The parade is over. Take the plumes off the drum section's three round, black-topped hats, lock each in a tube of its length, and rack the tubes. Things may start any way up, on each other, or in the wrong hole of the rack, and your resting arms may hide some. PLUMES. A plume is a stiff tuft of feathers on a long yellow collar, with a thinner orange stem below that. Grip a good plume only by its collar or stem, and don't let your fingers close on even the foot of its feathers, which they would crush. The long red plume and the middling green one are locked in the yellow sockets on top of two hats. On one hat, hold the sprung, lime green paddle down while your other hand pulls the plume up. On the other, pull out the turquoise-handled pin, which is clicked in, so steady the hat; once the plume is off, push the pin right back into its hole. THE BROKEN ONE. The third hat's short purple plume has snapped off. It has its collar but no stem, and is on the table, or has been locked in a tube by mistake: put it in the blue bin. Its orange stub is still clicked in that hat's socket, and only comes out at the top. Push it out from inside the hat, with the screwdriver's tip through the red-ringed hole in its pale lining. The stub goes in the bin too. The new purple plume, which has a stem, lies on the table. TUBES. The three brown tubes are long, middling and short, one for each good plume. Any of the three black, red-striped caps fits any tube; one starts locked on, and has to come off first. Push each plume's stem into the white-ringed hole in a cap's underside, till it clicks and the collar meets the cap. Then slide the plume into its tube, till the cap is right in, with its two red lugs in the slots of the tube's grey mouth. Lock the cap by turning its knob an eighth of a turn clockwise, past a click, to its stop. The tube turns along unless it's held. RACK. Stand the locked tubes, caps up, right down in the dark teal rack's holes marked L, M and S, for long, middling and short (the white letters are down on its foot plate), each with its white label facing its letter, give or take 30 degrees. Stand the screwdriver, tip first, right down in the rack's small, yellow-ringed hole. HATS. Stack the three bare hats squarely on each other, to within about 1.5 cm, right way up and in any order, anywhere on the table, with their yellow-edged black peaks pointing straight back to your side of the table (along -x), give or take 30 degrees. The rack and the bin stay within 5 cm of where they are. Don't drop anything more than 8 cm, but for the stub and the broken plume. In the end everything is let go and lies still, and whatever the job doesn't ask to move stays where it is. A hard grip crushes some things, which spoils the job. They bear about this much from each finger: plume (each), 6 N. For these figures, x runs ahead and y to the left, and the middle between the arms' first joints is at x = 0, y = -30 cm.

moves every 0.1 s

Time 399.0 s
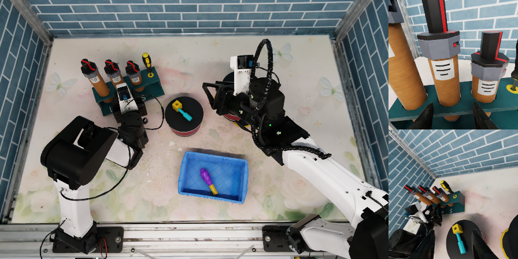C568 R509654346438534571575550542044 L440690362466507594594507534050

R524514507495508469500 L508462472498504500500
R529516502493508469500 L507465478493507501500
R533517499492509469500 L510473481490510501500
R537521497490510470500 L513484484486512502500
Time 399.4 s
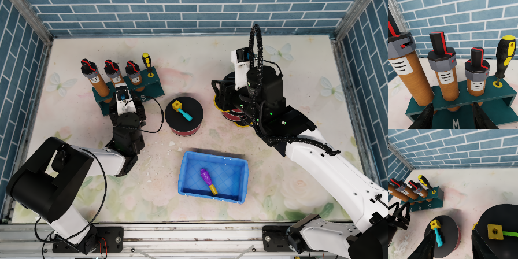C568 R516655348455550574589529534044 L443681356472515595596512526050

R540523497489510470500 L515492484483514503500
R537527499488510471500 L516494485482515503500
R534529501488510471500 L517492487482515502500
R525524500491507479500 L519487491483515500500
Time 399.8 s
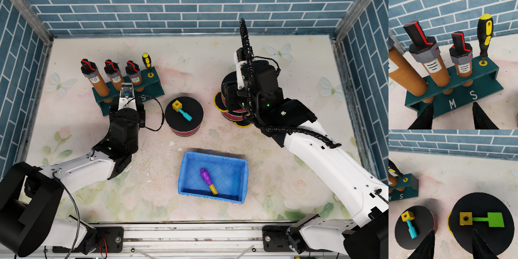C568 R525660349476566571596509525044 L447682351485536592597521507050

R518516498494505486500 L519484492484514499500
R512507497496503492500 L519484492484514499500
R507501498498502495500 L519484490484515499500
R505500499499501497500 L519483490484516499500
